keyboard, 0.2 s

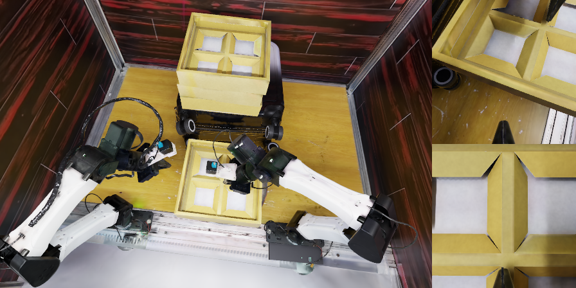R 46 756 254, -48 88 5, 12 1 99, 0. L -146 704 289, 68 71 18, 26 0 -97, 0. Camera 914, 1 89 46, 100 -1 0

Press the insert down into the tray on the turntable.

R> a2 f10
